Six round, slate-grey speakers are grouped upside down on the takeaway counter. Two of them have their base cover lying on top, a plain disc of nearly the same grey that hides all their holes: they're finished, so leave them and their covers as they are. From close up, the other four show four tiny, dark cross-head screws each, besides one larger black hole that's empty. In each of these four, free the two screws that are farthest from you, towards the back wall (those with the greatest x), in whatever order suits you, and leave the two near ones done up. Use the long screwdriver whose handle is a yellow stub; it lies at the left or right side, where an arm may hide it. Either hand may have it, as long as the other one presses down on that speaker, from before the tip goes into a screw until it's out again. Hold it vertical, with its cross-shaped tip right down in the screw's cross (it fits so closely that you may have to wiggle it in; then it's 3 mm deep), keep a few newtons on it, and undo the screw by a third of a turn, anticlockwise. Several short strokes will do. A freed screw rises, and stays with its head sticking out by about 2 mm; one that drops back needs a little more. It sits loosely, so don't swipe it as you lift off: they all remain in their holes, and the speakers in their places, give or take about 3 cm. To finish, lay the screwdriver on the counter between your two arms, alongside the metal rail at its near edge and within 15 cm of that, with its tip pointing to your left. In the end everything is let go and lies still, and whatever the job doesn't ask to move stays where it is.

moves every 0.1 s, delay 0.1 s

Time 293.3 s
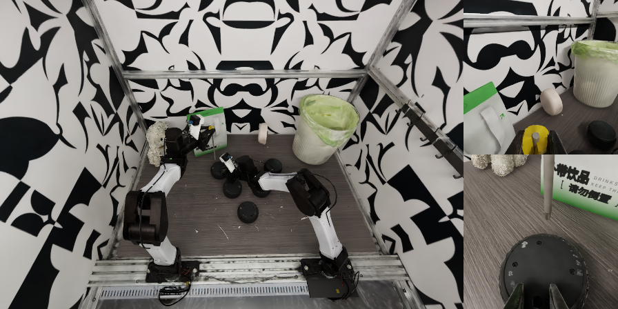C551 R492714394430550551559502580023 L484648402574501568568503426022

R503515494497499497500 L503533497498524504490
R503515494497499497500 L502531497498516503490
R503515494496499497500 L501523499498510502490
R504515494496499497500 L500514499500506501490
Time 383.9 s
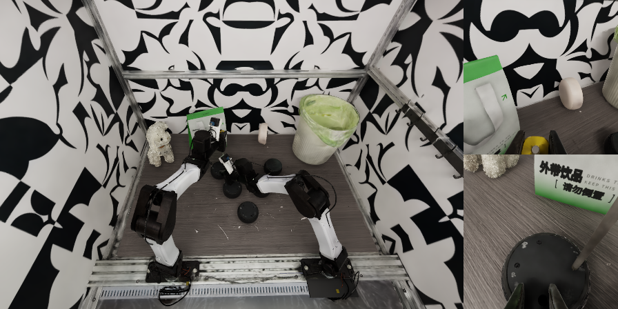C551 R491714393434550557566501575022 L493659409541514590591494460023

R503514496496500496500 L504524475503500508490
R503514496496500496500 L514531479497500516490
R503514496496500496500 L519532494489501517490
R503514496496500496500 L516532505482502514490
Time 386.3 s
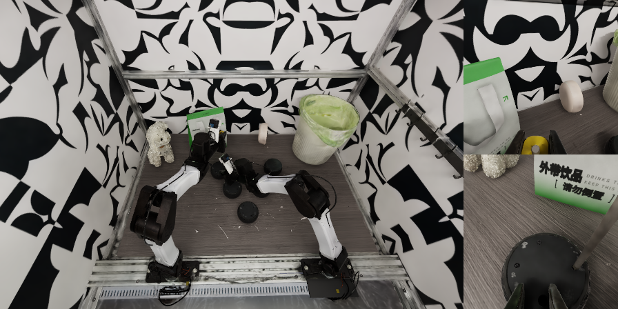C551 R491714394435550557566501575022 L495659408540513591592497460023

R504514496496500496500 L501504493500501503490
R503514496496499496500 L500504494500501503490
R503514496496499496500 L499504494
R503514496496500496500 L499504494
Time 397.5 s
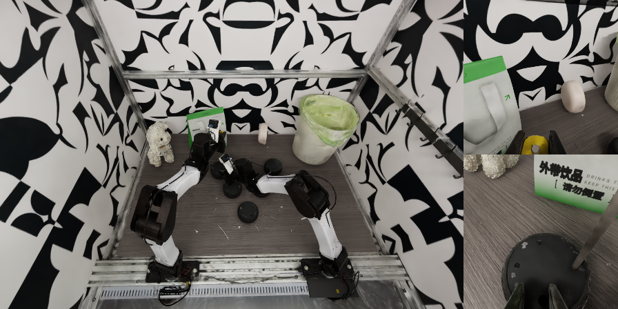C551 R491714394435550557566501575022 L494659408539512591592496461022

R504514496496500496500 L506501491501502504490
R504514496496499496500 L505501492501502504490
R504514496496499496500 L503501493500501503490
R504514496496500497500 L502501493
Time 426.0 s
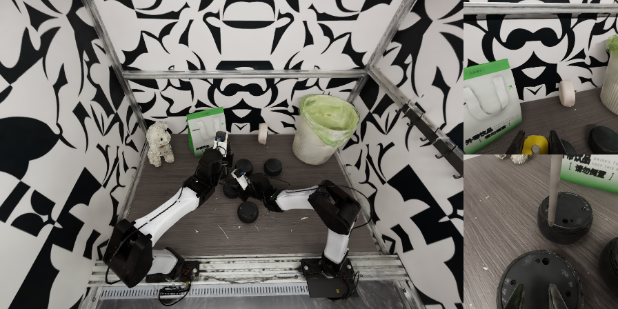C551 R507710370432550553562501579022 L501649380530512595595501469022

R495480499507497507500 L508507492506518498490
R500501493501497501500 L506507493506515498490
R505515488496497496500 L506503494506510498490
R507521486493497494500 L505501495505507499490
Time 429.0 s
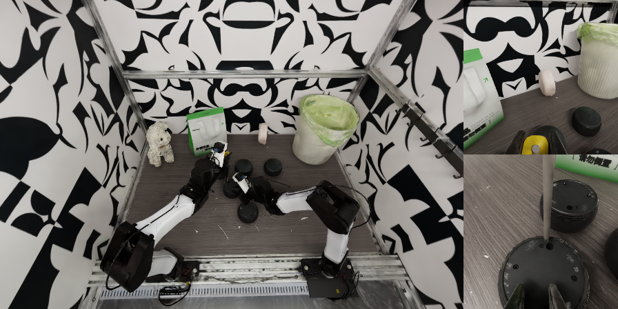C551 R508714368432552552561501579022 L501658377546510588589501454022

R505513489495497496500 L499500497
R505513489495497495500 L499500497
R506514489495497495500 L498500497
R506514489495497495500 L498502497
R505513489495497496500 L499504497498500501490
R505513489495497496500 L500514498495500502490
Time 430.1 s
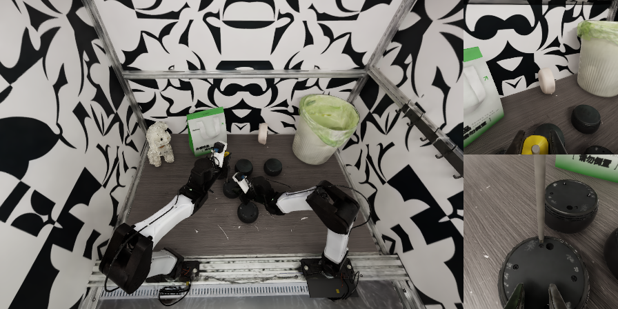C551 R508714368432552552561501579022 L502658377546513588589501454022

R505513489495497496500 L507517486502501505490
R505513489495497496500 L494518482503501498490
R505514489495497495500 L480523493495500493490
R506514489495497495500 L476527505487499492490
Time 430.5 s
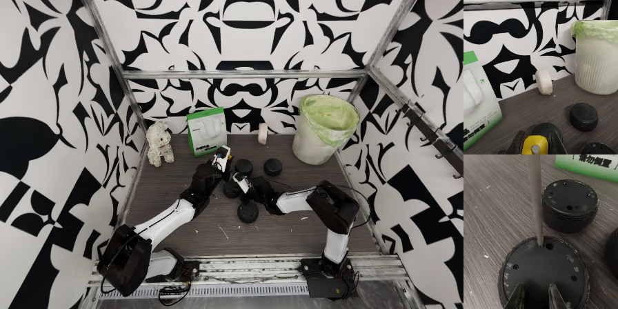C551 R508714368432552552561501579022 L502659371548507588588504452022

R506514489495497495500 L484526520481498498490
R505513489495497496500 L492526526479497505490
R505513489495497496500 L509521522485497512490
R505513489495497496500 L518516514492497516490
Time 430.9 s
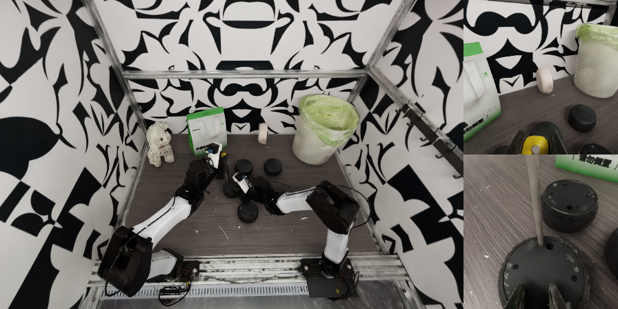C551 R508714368432552552561501579022 L499659378548514587588495452022

R505513489495497496500 L518513497501498514490
R505513489495497496500 L514510486508498510490
R505513489495497496500 L500514482507498501490
R505513489495497496500 L489517481503498494490
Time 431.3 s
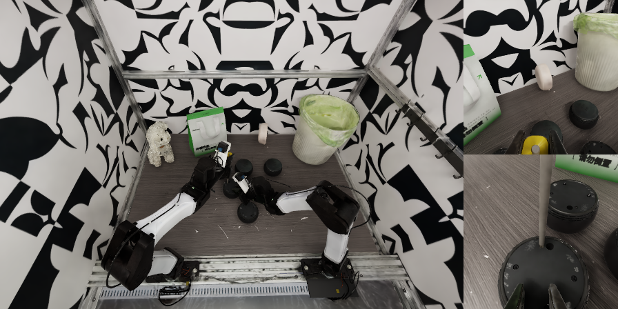C551 R508714368432552552561501579022 L504659374548512587587505452022

R505513489495497496500 L484522495493498493490
R505513489495497496500 L483527508484498493490
R505513489495497496500 L493526519480498500490
R505513489495497496500 L505525522479498507490
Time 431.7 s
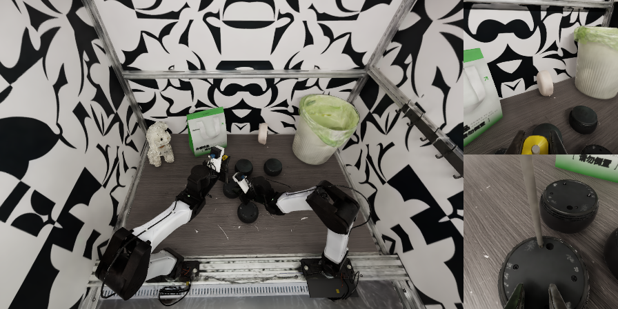C551 R508714368432552552561501579022 L498659374547508588588497453022

R505513489495497496500 L518520515486499513490
R505513489495497496500 L521517505493499514490
R505513489495497496500 L517515498498499513490
R505513489495497496500 L507513496500499507490
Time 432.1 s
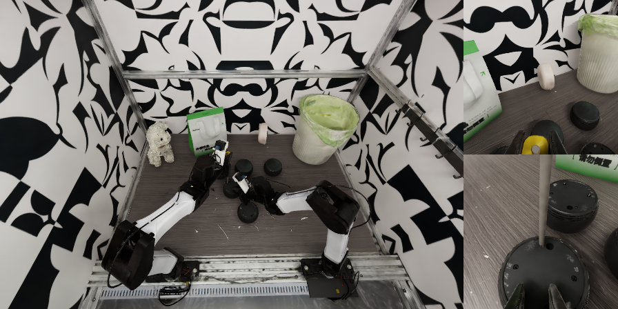C551 R508714368432552552561501579022 L503659378546517587588501453022

R505513489495497496500 L498511496501499502490
R505513489495497496500 L494510494501499499490
R505513489495497496500 L494509493502499498490
R505513489495497496500 L493504498500499497490
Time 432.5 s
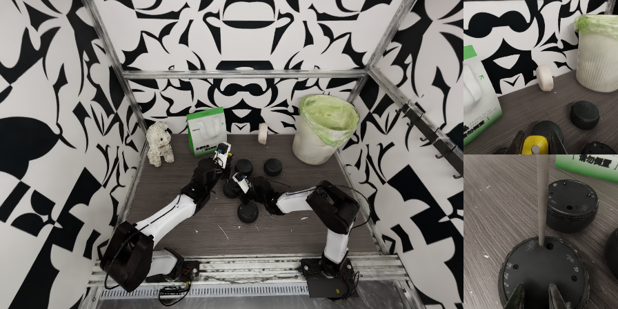C551 R508714368432552552561501579022 L503659375547513588588504453022

R505513489495497496500 L492500504499499496490
R505513489495497496500 L493501506498498497490
R505513489495497496500 L495501504
R505513489495497496500 L498501503
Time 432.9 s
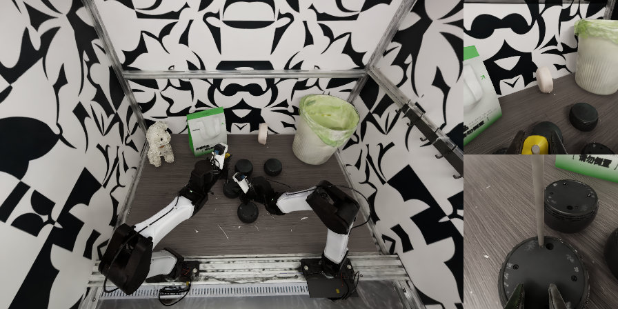C551 R508714368432552552561501579022 L502659375547512587588501452022

R505513489495497496500 L498501503
R505513489495497496500 L498501503
R505513489495497496500 L498501503
R505513489495497496500 L498501503
R505513489495497496500 L498501503
R505513489495497496500 L499501502
R505513489495497496500 L499501502
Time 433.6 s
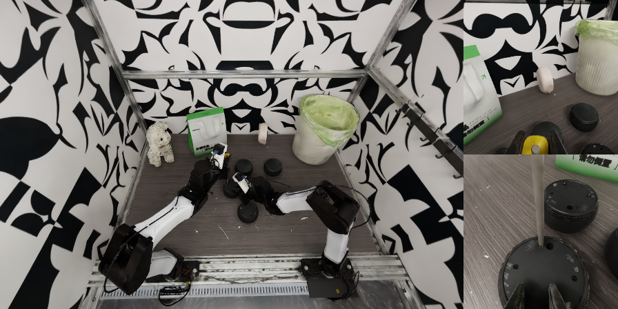C551 R508714368432552552561501579022 L501659375547512588588501453022

R505513489495497496500
R505513489495497496500
R505513489495497496500
R505513489495497496500 L501505502499499501490
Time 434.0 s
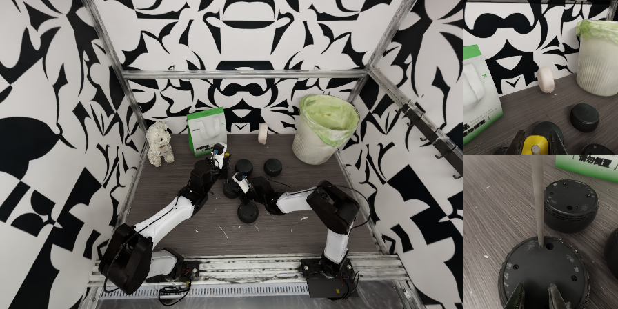C551 R508714368432552552561501579022 L501659376546512588589500454022

R505513489495497496500 L502509502497498501490
R505513489495497496500 L498514503496490503490
R505513489495497496500 L495519503494482504490
R505513489495497496500 L493518502495474505490
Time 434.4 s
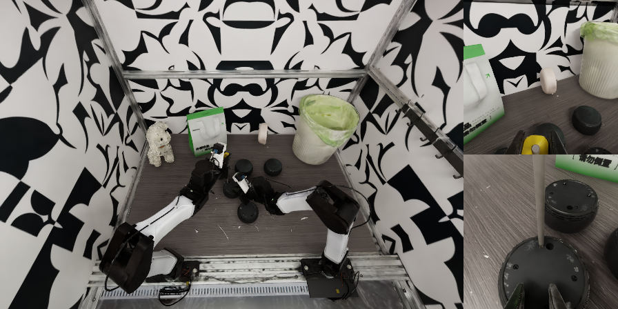C551 R508714368432552552561501579022 L501659376540511591592499460022

R505513489495497496500 L490517502495470504490
R505513489495497496500 L489516501495468504490
R505513489495497496500 L488515499495468503490
R505513489495497496500 L488515498495468502490
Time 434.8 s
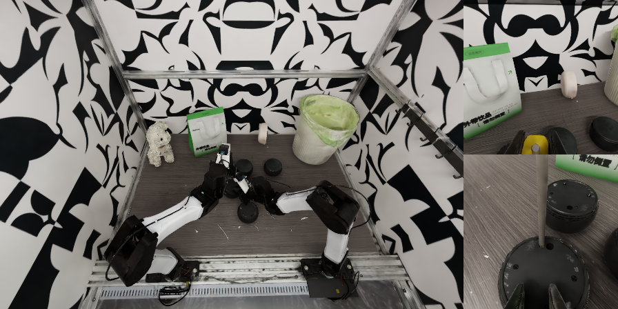C551 R508714368432552552561501579022 L501659377513511598599501486022

R505513489495497496500 L488514497496468502490
R505513489495497496500 L490513496496469501490
R505513489495497496500 L492513495496470501490
R505513489495497496500 L497512496496477501490
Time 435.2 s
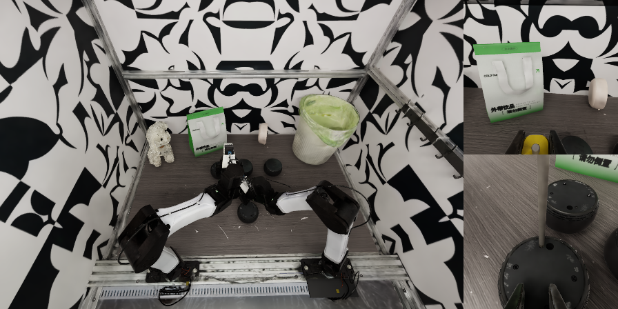C551 R508714368432552552561501579022 L500659378482511598598500518022

R505513489495497496500 L503510497497483501490
R505513489495497496500 L503505496498490499490
R505513489495497496500 L503500496500495497490
R505513489495497496500 L501485496502498494490
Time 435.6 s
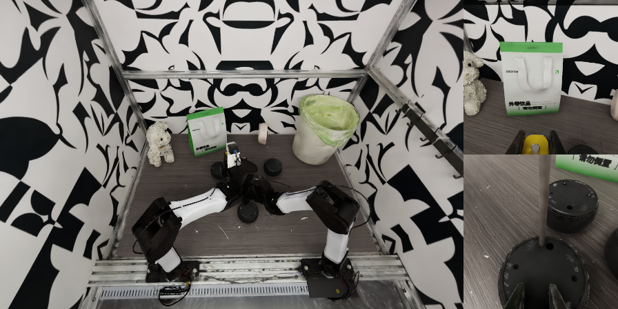C551 R508714368432552552561501579022 L500659378468512594595501532022

R505513489495497496500 L503470496504500493490
R505513489495497496500 L504468496503501495490
R505513489495497496500 L504470496502502496490
R505513489495497496500 L502479494501502497490
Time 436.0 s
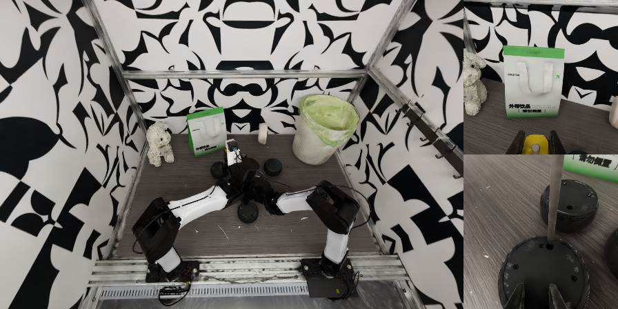C551 R508714368432552552561501579022 L500654379466511593594497534022

R505513489495497496500 L501485494
R505513489495497496500 L502486494501502498490
R505513489495497496500 L502486494502502497490
R505513489495497496500 L502485494502502497490
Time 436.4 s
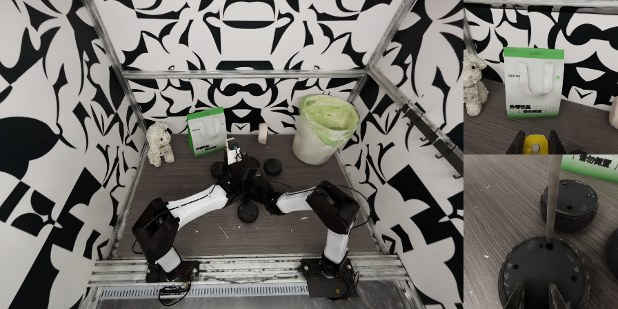C551 R508714368432552552561501579022 L500654379466512593594498535022

R505513489495497496500 L502485494502502497490
R505513489495497496500 L507483496502510497490
R505513489495497496500 L511485500502518498490
R505513489495497496500 L513492501502528500490
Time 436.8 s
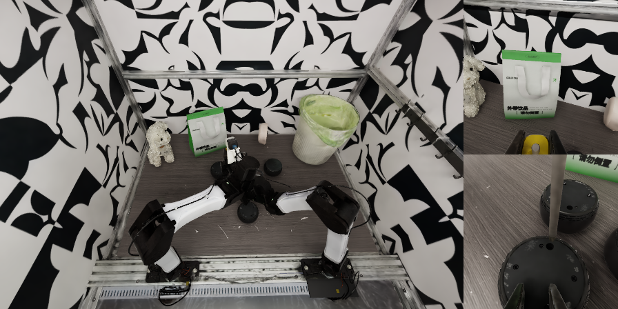C551 R508714368432552552561501579022 L501649377472511595596494528022

R505513489495497496500 L515502501501535503490
R505513489495497496500 L513509501501537506490
R505513489495497496500 L516508501501539506490
R505513489495497496500 L519507498502541505490
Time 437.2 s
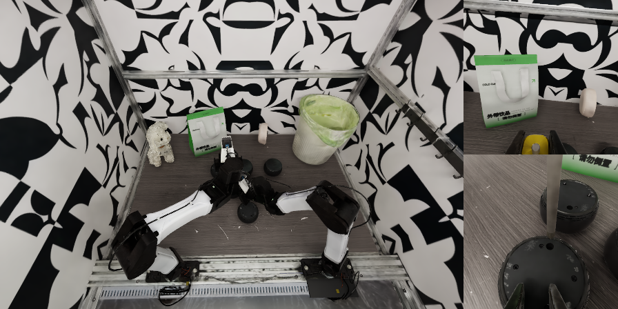C551 R508714368432552552561501579022 L501648377501511599600495500022

R505513489495497496500 L520506495503542504490
R505513489495497496500 L520507493503542504490
R505513489495497496500 L521506490503542504490
R505513489495497496500 L521506488504543503490
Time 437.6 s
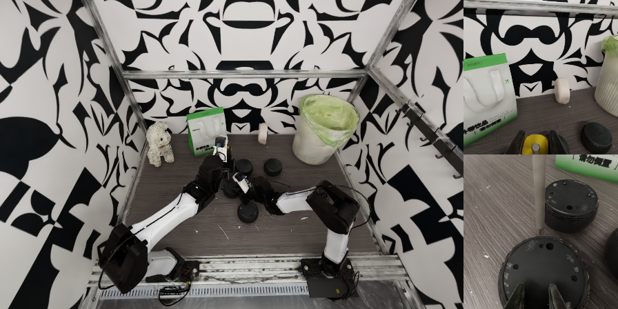C551 R508714368432552552561501579022 L501649377534511593594497467022

R505513489495497496500 L519506486504543503490
R505513489495497496500 L517508484504543503490
R505513489495497496500 L517508483504543503490
R505513489495497496500 L516510483504543503490
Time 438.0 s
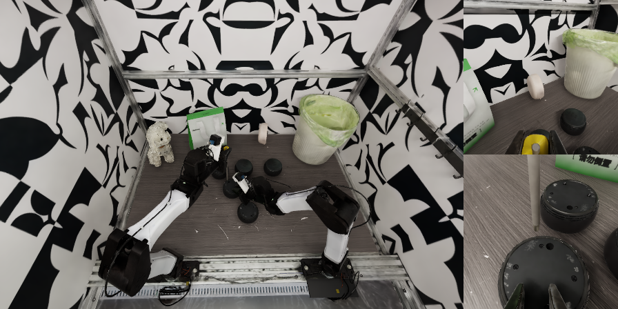C551 R508714368432552552561501579022 L501650376563511577578498437022

R505513489495497496500 L515510484504543503490
R505513489495497496500 L512505485505541502490
R505513489495497496500 L509502485505540502490
R505513489495497496500 L507510489504533501490
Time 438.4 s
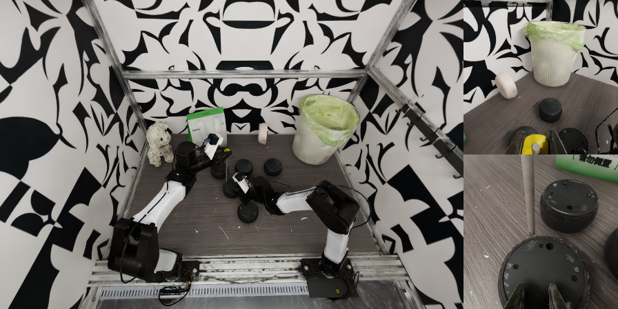C551 R508714368432552552561501579022 L502652375585512551552500414022

R505513489495497496500 L504518493502526501490
R505513489495497496500 L503519493501518501490
R505513489495497496500 L502513494501512500490
R505513489495497496500 L501505495502508500490
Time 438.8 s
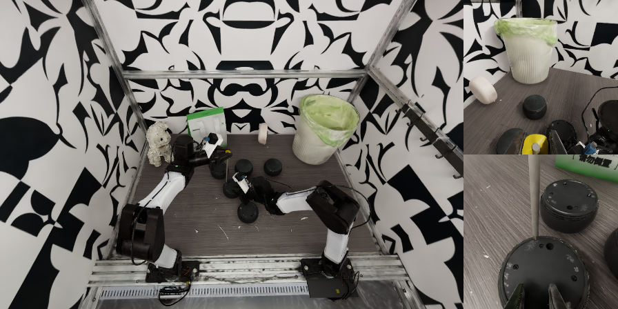C551 R508714368432552552561501579022 L503656374593513536536500407022

R505513489495497496500 L500502497502505500490
R505513489495497496500 L499503499502504500490
R505513489495497496500 L499504499501504500490
R505513489495497496500 L499504500
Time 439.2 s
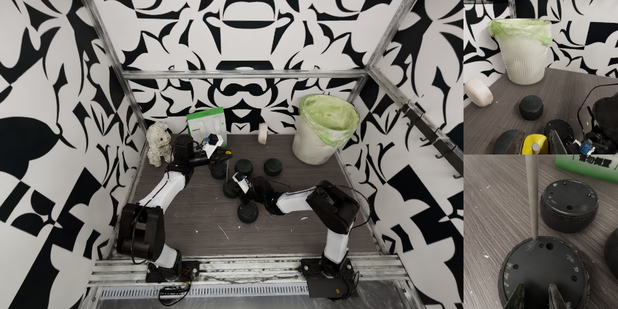C551 R508714368432552552561501579022 L503656373594512533533501406022

R505513489495497496500 L499504500
R505513489495497496500 L500502500
R505513489495497496500
R505513489495497496500
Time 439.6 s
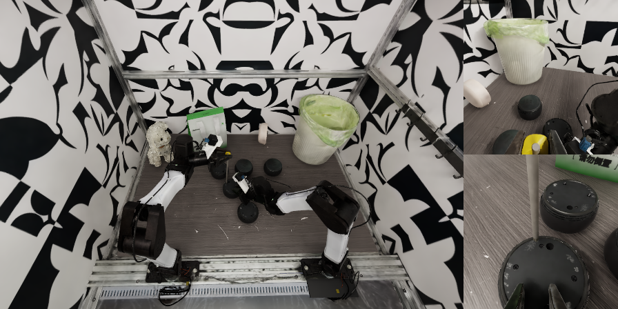C551 R508714368432552552561501579022 L503657373594512531531502405022

R505513489495497496500
R505513489495497496500
R505513489495497496500 L499501501500499498490
R505513489495497496500 L497502502500498497490
R505513489495497496500 L500503501500499497490
R505513489495497496500 L503507500
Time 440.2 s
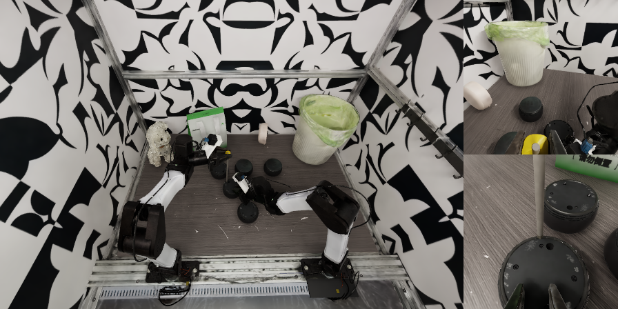C551 R508714368432552552561501579022 L503656374594510532532503405022

R505513489495497496500 L504508499
R505513489495497496500 L504508498
R505513489495497496500 L502508497
R505513489495497496500 L502508497
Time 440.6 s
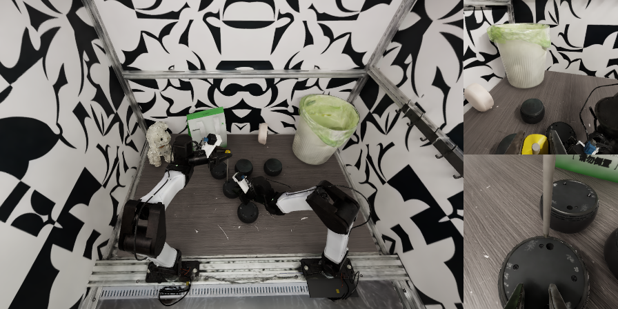C551 R508714368432552552561501579022 L503656375594509532532503405022

R505513489495497496500 L502508497
R505513489495497496500 L502507497
R505513489495497496500 L502507498
R505513489495497496500 L502506499
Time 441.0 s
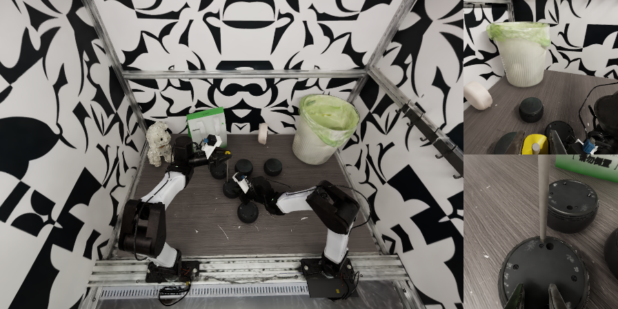C551 R508714368432552552561501579022 L503658374594510532532501405022

R505513489495497496500 L501509500497499501490
R505513489495497496500 L500514501494499502490
R505513489495497496500 L503511505492499502490
R505513489495497496500 L506509509491500503490
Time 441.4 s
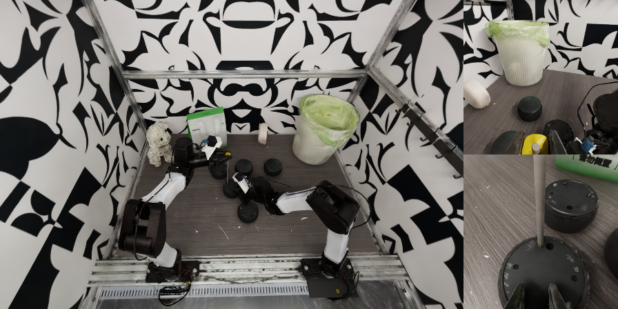C551 R508714368432552552561501579022 L503658374594510532532501405022

R505513489495497496500 L496506511492499498490
R505513489495497496500 L486503511495499493490
R505513489495497496500 L483508497500498494490
R505513489495497496500 L486513485505498497490
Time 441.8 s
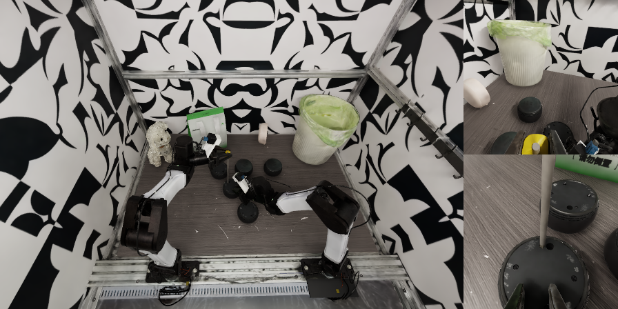C551 R508714368432552552561501579022 L501658376595506531531496405022

R505513489495497496500 L502518480503498506490
R505513489495497496500 L515523482499498513490
R505513489495497496500 L520520498491498514490
R505513489495497496500 L521516509486499513490
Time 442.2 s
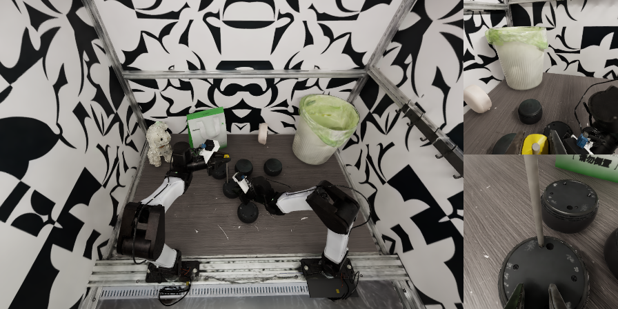C551 R508714368432552552561501579022 L503658371595507532531506405022

R505513489495497496500 L505509522484499505490
R505513489495497496500 L492503527485499497490
R505513489495497496500 L480503515492499492490
R505513489495497496500 L473502504499499489490
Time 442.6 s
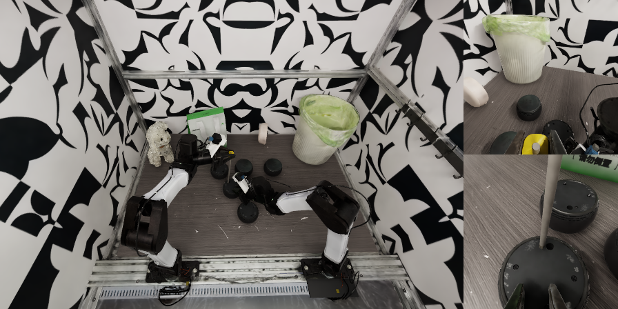C551 R508714368432552552561501579022 L504658377594512531532496405022

R505513489495497496500 L483509488504498494490
R505513489495497496500 L496516477507497500490
R505513489495497496500 L512520478502497509490
R505513489495497496500 L522524484496497515490
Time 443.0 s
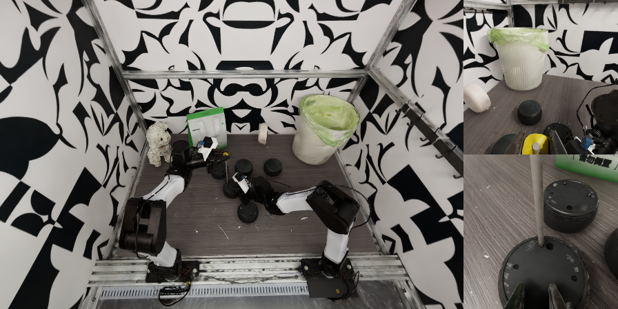C551 R508714368432552552561501579022 L501658371595504532532504405022

R505513489495497496500 L523519500489499514490
R505513489495497496500 L519514513483500511490
R505513489495497496500 L502510520483500503490
R505513489495497496500 L490507519486500497490
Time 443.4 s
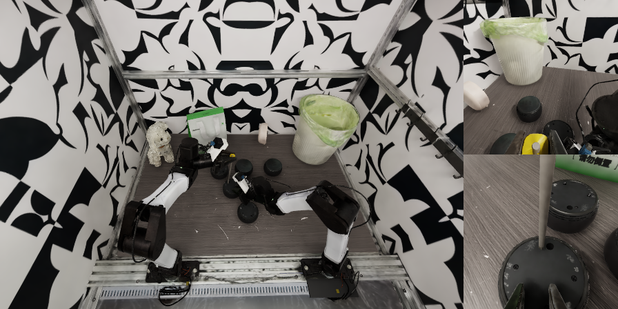C551 R508714368432552552561501579022 L508659374594515531531502405022

R505513489495497496500 L483504513490500494490
R505513489495497496500 L485504510492500495490
R505513489495497496500 L487505502496499497490
R505513489495497496500 L490506496500499498490
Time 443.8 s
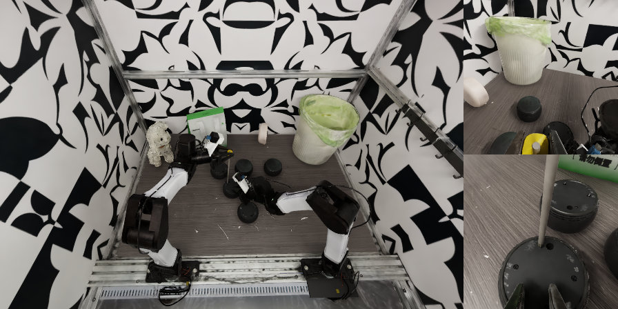C551 R508714368432552552561501579022 L504658377595511531531495405022

R505513489495497496500 L491506492503499498490
R505513489495497496500 L491507491503498499490
R505513489495497496500 L495506493502498501490
R505513489495497496500 L499505496501499502490
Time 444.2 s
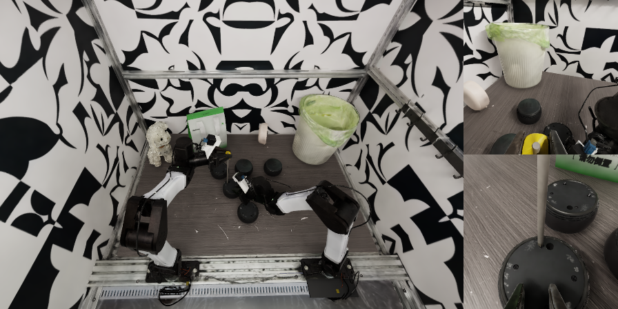C551 R508714368432552552561501579022 L503658375595507531531499405022

R505513489495497496500 L502503497500499503490
R505513489495497496500 L503503497500499504490
R505513489495497496500 L502503498500499504490
R505513489495497496500 L501503499499498503490
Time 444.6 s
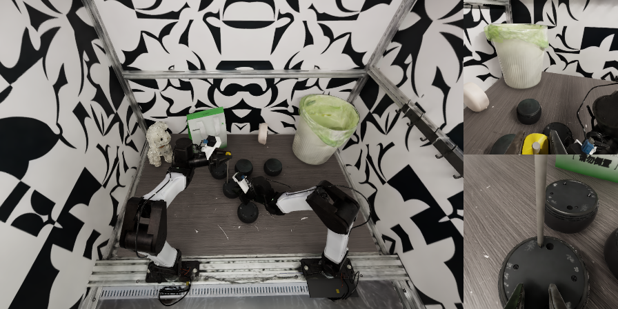C551 R508714368432552552561501579022 L503658374595508530530501405022

R505513489495497496500 L500503500499498502490
R505513489495497496500 L499503501498498502490
R505513489495497496500 L499503501498498502490
R505513489495497496500 L499503501498498502490
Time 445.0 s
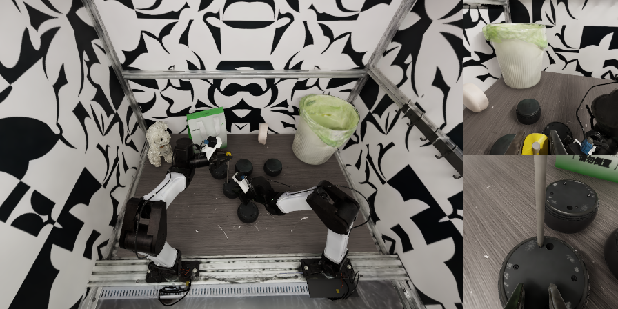C551 R508714368432552552561501579022 L504658373595508530530502404022

R505513489495497496500 L499503501498498502490
R505513489495497496500 L499503502498498502490
R505513489495497496500 L498503502
R505513489495497496500 L498502501
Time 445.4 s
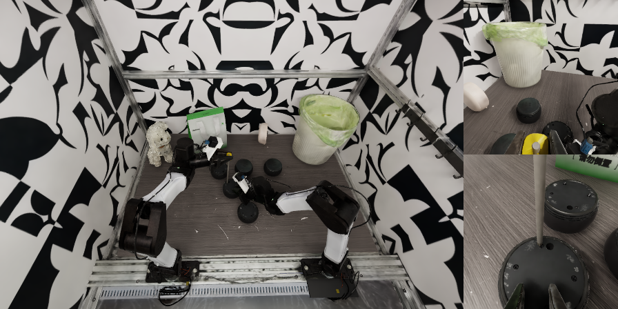C551 R508714368432552552561501579022 L504658373595509530530502405022

R505513489495497496500 L499502501
R505513489495497496500 L499502501
R505513489495497496500 L499502501
R505513489495497496500 L499502500
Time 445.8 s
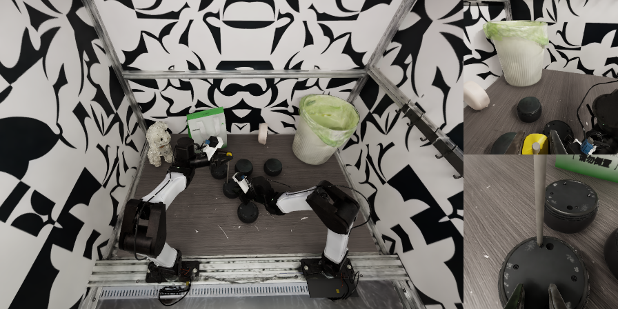C551 R508714368432552552561501579022 L504658373595510531531502405022

R505513489495497496500 L499502500
R505513489495497496500 L499502500
R505513489495497496500 L499502500
R505513489495497496500 L499502500
R505513489495497496500 L500502500
R505513489495497496500
R505513489495497496500
R505513489495497496500
R505513489495497496500
R505513489495497496500
R505513489495497496500
R505513489495497496500 L496501498501500498490
R505513489495497496500 L492500496503500497490
R505513489495497496500 L490500493505499496490
R505513489495497496500 L490500491506500496490
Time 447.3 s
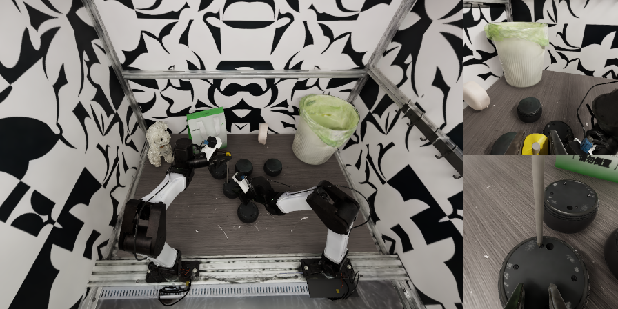C551 R508714368432552552561501579022 L502658373595507531531502405022

R505513489495497496500 L492500492505500497490
R505513489495497496500 L494500492505500497490
R505513489495497496500 L495501491505500497490
R505513489495497496500 L497501492504500497490
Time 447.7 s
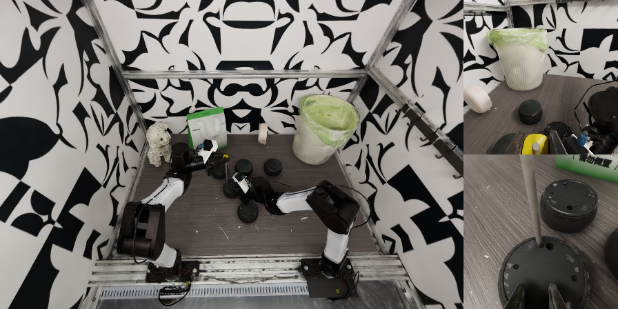C551 R508714368432552552561501579022 L500658370595503532532505405022

R505513489495497496500 L500500494503501498490
R505513489495497496500 L502500496
R505513489495497496500 L504501497
R505513489495497496500 L504501497
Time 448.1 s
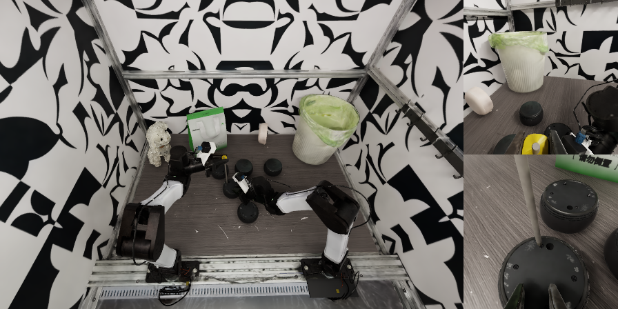C551 R508714368432552552561501579022 L499658370595501533533506406022

R505513489495497496500 L504501497
R505513489495497496500 L504501498
R505513489495497496500 L504500498
R505513489495497496500 L504501499
R505513489495497496500 L503500499
